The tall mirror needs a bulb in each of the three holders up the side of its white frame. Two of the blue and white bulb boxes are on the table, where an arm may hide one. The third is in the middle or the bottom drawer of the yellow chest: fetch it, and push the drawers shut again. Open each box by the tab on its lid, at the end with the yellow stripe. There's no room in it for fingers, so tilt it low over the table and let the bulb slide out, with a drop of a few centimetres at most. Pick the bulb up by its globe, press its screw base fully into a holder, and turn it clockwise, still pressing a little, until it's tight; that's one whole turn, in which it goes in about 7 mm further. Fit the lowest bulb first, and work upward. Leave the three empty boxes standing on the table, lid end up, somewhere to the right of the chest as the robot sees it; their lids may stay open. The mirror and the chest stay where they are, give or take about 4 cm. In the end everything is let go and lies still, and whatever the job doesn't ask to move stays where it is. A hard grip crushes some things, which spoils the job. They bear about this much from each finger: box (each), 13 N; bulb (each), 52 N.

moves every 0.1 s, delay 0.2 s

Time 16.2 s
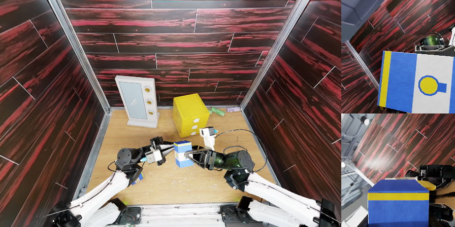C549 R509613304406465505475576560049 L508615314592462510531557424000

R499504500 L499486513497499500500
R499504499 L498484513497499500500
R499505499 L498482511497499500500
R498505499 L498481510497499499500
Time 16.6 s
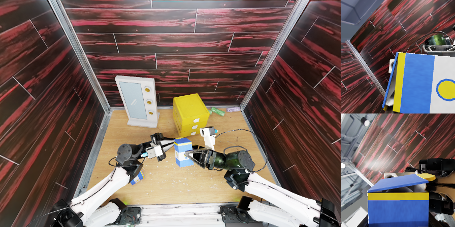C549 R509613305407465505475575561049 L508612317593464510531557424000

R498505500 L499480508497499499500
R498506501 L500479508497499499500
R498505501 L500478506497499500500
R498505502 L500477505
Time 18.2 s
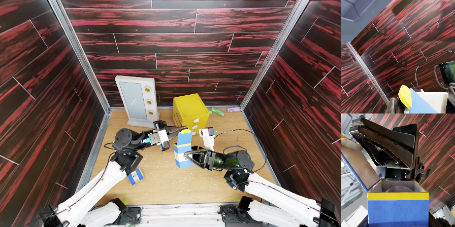C549 R509614304406466504475576560049 L513592315593466511529554421000

L496485482503497497500
L495487483503497496500
L494488484503497496500
L493489484504498496500
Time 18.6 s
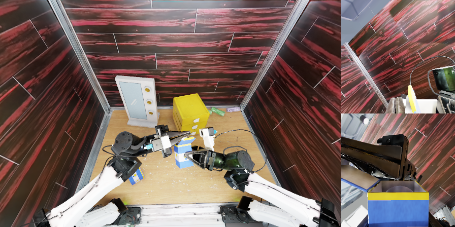C549 R509614304406466504475576560049 L514591310594467512529554421000

R499502501 L493490484504499496500
R499502501 L493491484504499495500
R499503502 L493492483504500495500
R499503502 L493492483504500495500
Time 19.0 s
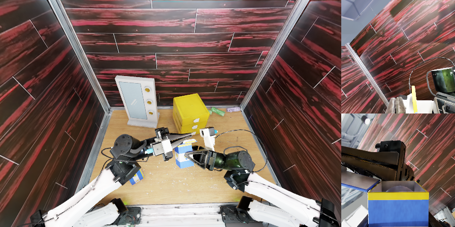C549 R509613304406465504474575561049 L514591308593467514531555422000

R499503502 L494492484504501496500
R499502503 L495492485504502497500
R499502503 L495493486503503497500
R501497501 L497496490502503498500
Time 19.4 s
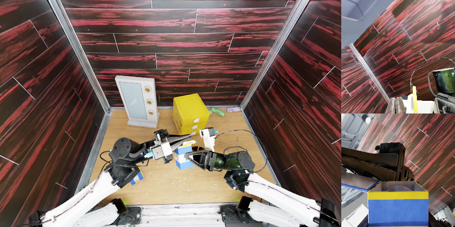C549 R508615304405468504476577559049 L513589305592464515534556424000

R503491498503500503500 L499500494
R503490498503500503500 L500500494
R503491498503500503500 L500501495
R503491498503500503500 L500501495
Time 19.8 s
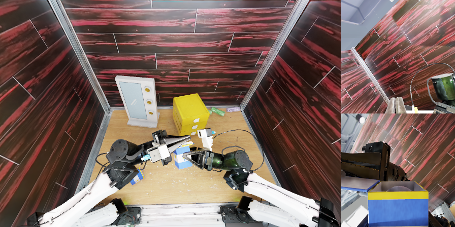C549 R508616304405469505477578558049 L513589304592463514535556425000

R503491498503500503500 L500501497
R503492498503500503500 L500502498
R502493498502500502500 L500503500
R502494498 L501504502
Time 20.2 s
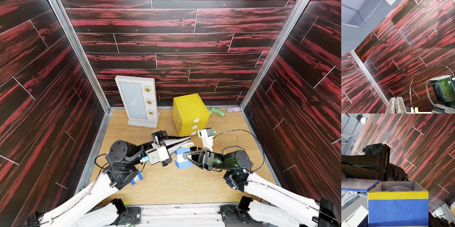C549 R508615304405468505476577559049 L512588303591461512534557425000

R501495498 L502505504
R501495498 L502505504
R501495498 L502504503
R501495498 L502504503
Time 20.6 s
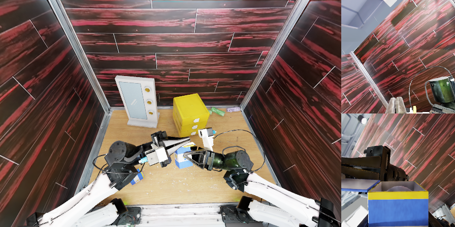C549 R508615304406467505476577559049 L512588303591461511534557425000

R501495498 L502504503
R501496498 L502504503
R501496498 L502504503
R501497498 L502504503
R501497498 L502504503
R501498499 L502504502
L502503502
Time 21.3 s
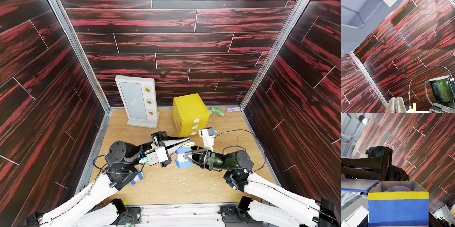C549 R509614304406467505476577559049 L512588303591461511533557425000

L501503502
L501503502
L501503502
L501503502
L501502502
L501502502
L501502501
L501502501
L501502501
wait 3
L496502503
L491503505
R503507502503501496500 L484504507
R506516505505502492500 L477500506
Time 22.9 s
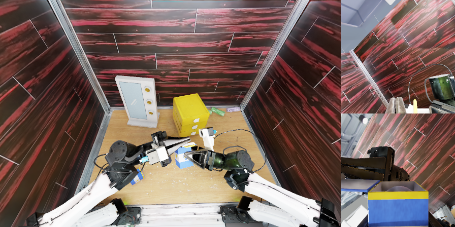C549 R509614304406467504475576560049 L512590305592463513534556424000

R510530509508503485500 L474495502499500498500
R510544510510503479500 L473488497497498497500
R510556511510502474500 L479492493495496498500
R510563510510501471500 L485500497493495499500
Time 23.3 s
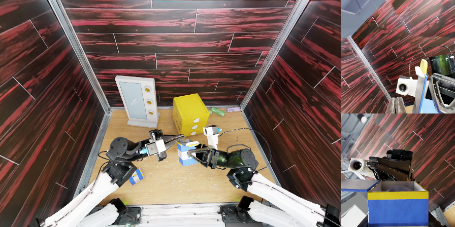C549 R513615307404471507484572568049 L508597311594470519532551420000

R511566510510500470500 L494512503491492501500
R513566509510499471500 L500519509490490501500
R508552503506497478500 L499508506494491499500
R510551502506496478500 L500506505496491498500
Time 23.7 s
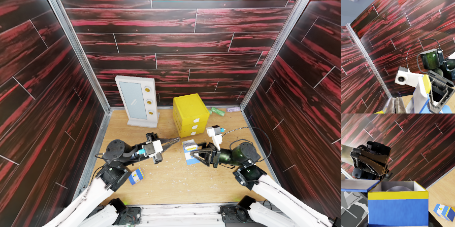C549 R519629314401496513507563577049 L507607312594481527533541415000

R513552502507496478500 L501505506496490497500
R511543502505497482500 L500499503499491496500
R513549504505496481500 L502502506498490496500
R515553505505495479500 L503503508497489496500
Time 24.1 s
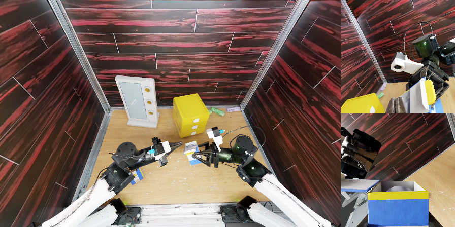C549 R523638316402512515519553583049 L510617314594490534535534413000

R514546504504496482500 L502499507498491496500
R516547503504495481500 L504502509497490496500
R518548502505493481500 L505503510497490496500
R517543503503494483500 L505499508498491495500
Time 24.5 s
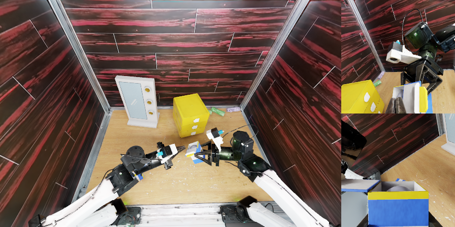C549 R527647320405525517527543586049 L513625315592498540539530413000

R519546503503493483500 L504500510497490495500
R520547502503492482500 L504498510497490494500
R520543503503493484500 L504495509497491493500
R522544504503492483500 L505497510497491493500
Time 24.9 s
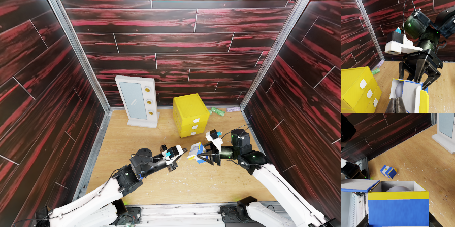C549 R535657326411541519532529590049 L517637317588509546543524413000

R524544504503491483500 L506495511497491493500
R524542505502491484500 L506493510498491493500
R525543506502490484500 L506492510498491492500
R526543505501489484500 L506492510497491492500
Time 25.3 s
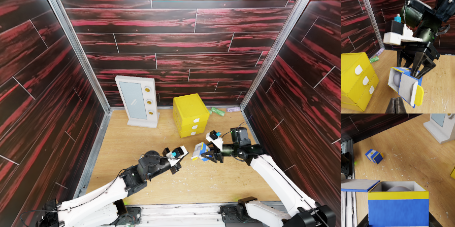C549 R541665332417552519533518593049 L519646319585518550547519414000

R526541506501489485500 L507492511497491492500
R527541506500488485500 L507492511497491492500
R527541505499487486500 L507492511497491492500
R527540506498486486500 L508492511497491492500
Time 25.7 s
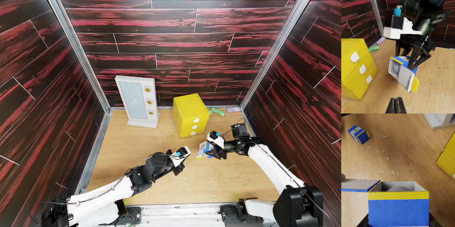C549 R550675339425564519529506596049 L521654321580526554552514416000

R518532497496489491500 L506485509499493491500
R517531496495487491500 L507485510499493492500
R518532497495486491500 L508486511498493492500
R521536502494486490500 L510490511497492493500
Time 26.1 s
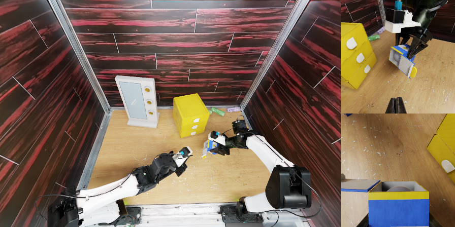C549 R558683347434573516519495598049 L522662323575534557558509419000

R523541501492484489500 L512493512496491493500
R523542499491482488500 L514492514496491493500
R517535494491484490500 L514484514498492491500
R514536488490482490500 L512473512501494490500
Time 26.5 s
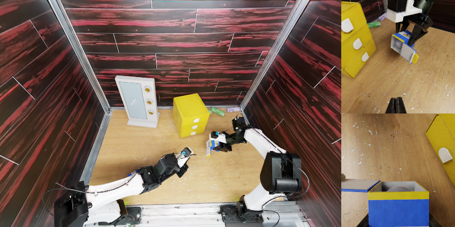C549 R566691354442580511507491599049 L523671324569543557562505421000

R512537484488480489500 L511464510504495488500
R508538482487481490500 L511459509506497487500
R503540477487484491500 L511460508507497487500
R498529470487490487500 L511461508507498488500
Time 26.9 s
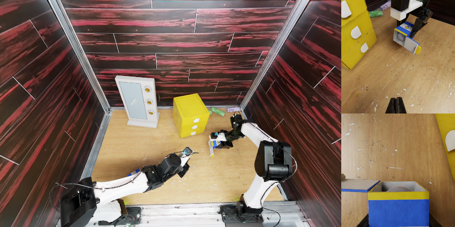C549 R572700360453588504489489599049 L523674325566547558565502424000

R492517469489494482500 L511461508507498488500
R489512470491497478500 L510463507507498489500
R491508472493500476500 L508471505505499490500
R496507472494502474500 L505481503504499493500
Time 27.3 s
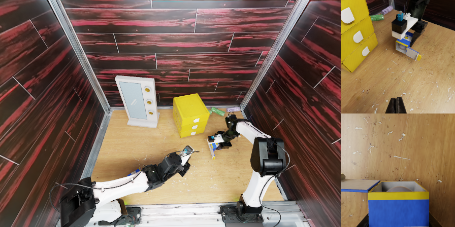C549 R570704359467594500480492598049 L525669327568543560566502425000

R499509472494504473500 L502489502502500496500
R500512471494505472500 L501493501
R501512472494505471500 L500496500
R503511473495505472500 L500497499
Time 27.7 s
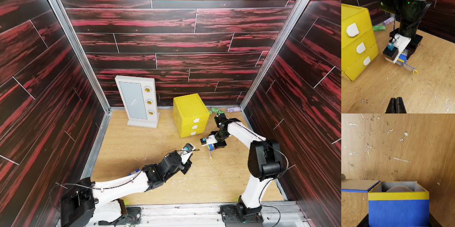C549 R566703359491599506478492597049 L526665327569537562566500425000

R505511473495505472500 L499498499
R508511474494505477500
R508512475493504477500
R508514475493504475500
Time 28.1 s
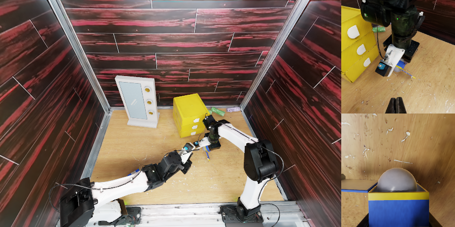C549 R563702358515598513478491597049 L526664327570536562567500425000

R507515475491503477500 L500502500
R509514474490503483500 L500502500
R513512475489503488500 L500502500
R515511475489502491500 L500503500
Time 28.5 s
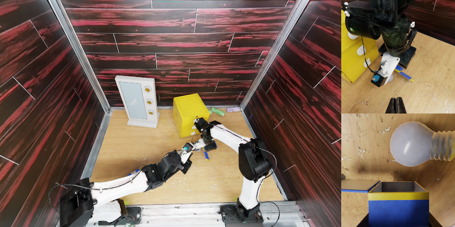C549 R561703358529595515479491597049 L526664327570536562567500425000

R513511476489501492500 L499503500
R512512476489501493500 L499503500
R512512475488501493500 L500503500
R510512476489500494500 L500503499
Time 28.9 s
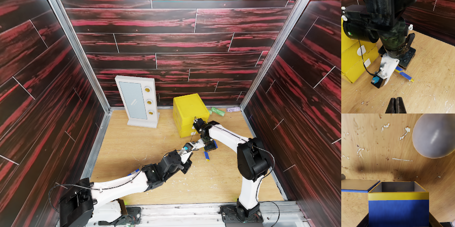C549 R562703357531594515480491598049 L526664327570536562567500425000

R509511479490500495500 L500503499
R506507484493499496500 L500502500
R503503491496499498500
R500501496
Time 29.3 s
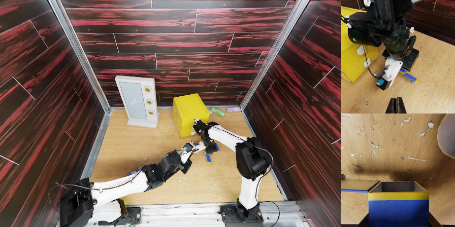C549 R565705352536593506481501598049 L526664327570536562566500425000

hold
hold
hold
hold
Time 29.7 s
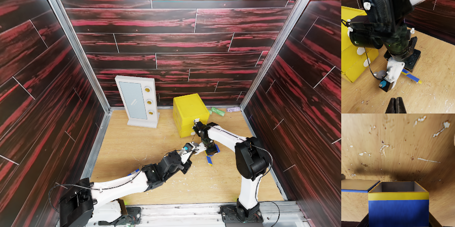C549 R565706351536593505481502598049 L526664327570537562566500425000

R503500501499500503500
R507500502499500505500
R512502503498500510500
R514503506499500515500
R514502509500500517500
R510499512502499519500
R507502512503498517500
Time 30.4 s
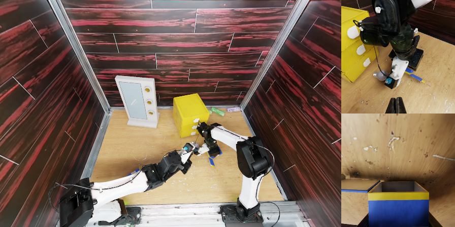C549 R571709350530595499482507598049 L526664327570537562566500425000

R506505511503498514500
R503504511504498510500
R505506511504498507500
R507506511504499506500
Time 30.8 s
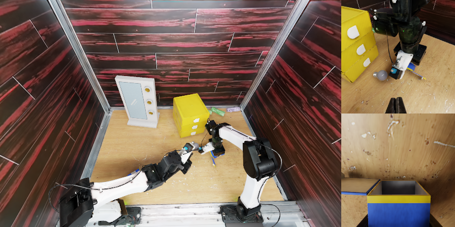C549 R574710351519598498481506598049 L526664327570537562566500425000

R507506511503499506500
R505504510503499505500
R505503510503499504500
R505503508503499504500
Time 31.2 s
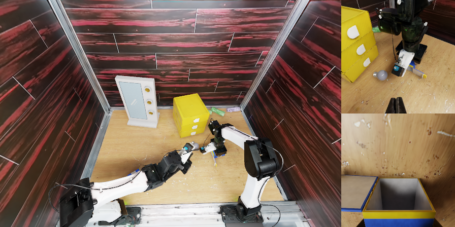C549 R576712352516599498481505598049 L526664327570537562566500425000

R507504509503500504500
R509504509503500503500
R508503509503500503500
R506502508503500502500
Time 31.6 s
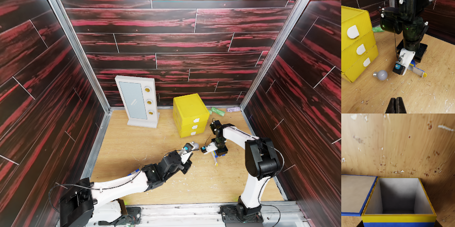C549 R577712352514599499480504598049 L526664327570537562566500425000

R504502507502501502500
R503501506502501502500
R503501506
R503501506
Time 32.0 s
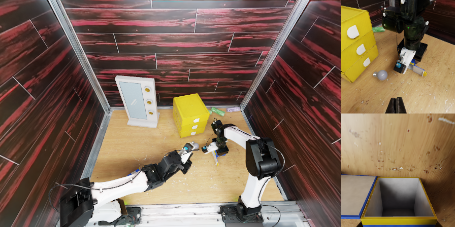C549 R578712353514599499480504598049 L526665327570537562566500425000

R502501505
R499501503
R498501502
R498501501
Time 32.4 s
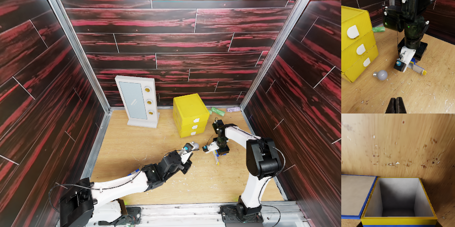C549 R580713354513599500481502598049 L526665327570537562566500425000

R498501500
R498501500
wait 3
R501493500 L503505503500497500540
R502485500 L505510506500494500540
R505473501501501501500 L508517512500488500540
R507461502503502501500 L511517516500484498525
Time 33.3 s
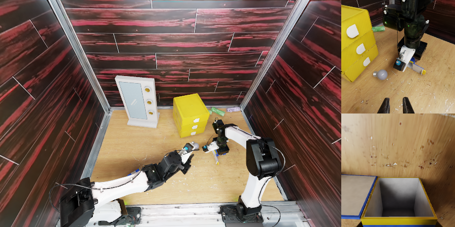C549 R579712354512599500480502598049 L527668328567540562568501426043

R509457503509507505500 L512515519501481497518
R509456502514510508500 L511513522501479495506
R511460502517514511500 L510512522502478495500
R511469502517515513500 L510513522502478495500
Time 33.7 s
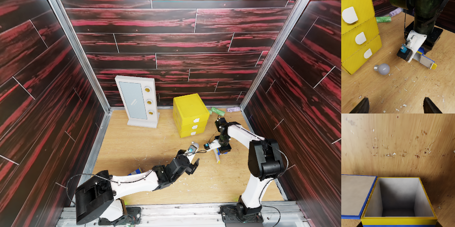C549 R582704355507600506487495599049 L532678332557543570577502437063

R511477508518516515500 L510515520502478495500
R510479514519516516500 L510516519502478496500
R510478521520516517500 L509517518501478496500
R510476526520516518500 L509519517501478497500
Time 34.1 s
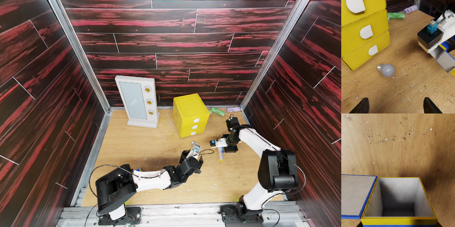C549 R587700354496598518504482598049 L537685338543542579587501452063

R510475530521516518500 L508521516501478498500
R510475531521516518500 L506526515500478499500
R509475534521515519500 L504529514500478501500
R509473537521515519500 L502530514499477502500
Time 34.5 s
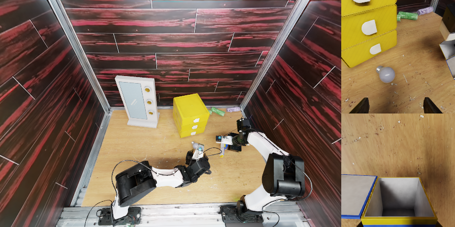C549 R592698360485593533524471593049 L543692343530541586595498468063

R508472541521515519500 L500529514499478503500
R508474542520516519500 L497528515499478503500
R506478543519516520500 L492526515499479504500
R507481543519516520500 L489525516499481505500
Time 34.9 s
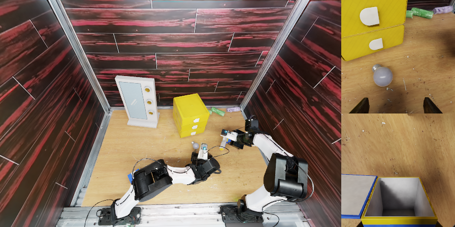C549 R595694368477584549541463583049 L548698348516542589599496484063

R506482544519516521500 L484522518500484506500
R505479546520516520500 L483519518500488506500
R504477547520517520500 L481514514501491506500
R503476547521517520500 L483509509501494506500
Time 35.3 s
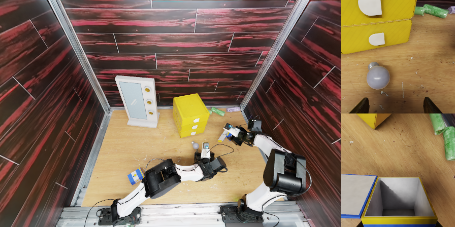C549 R597695378472573562561463570049 L550704353506544590600495496063

R501476546521518520500 L486506503501495505500
R500476546521518520500 L489505501501496505500
R498476545521518519500 L489505500501496505500
R495475544522518518500 L490504500502497505500
